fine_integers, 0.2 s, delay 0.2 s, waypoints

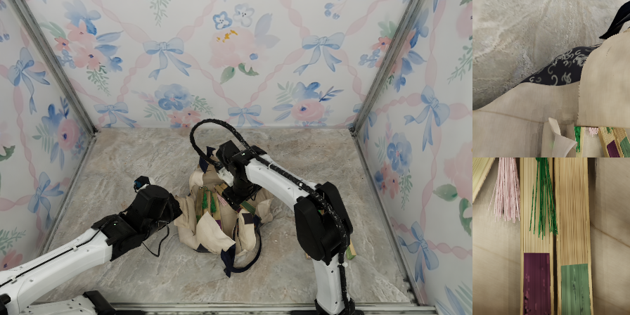R 344 -69 92, 15 4 -99, 68 -73 7, 68. L 293 130 147, 73 -23 -65, 25 -79 57, 2. Camera -122 -52 876, 63 0 -77, 0 -100 0
34372,-6908,9232,28971,11406,2384,6773,29338,13025,14662,24128,6500,9752,226

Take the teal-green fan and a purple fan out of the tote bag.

35472,-7005,7262,28796,11359,2542,6862,29308,13070,14684,24097,6489,9825,0
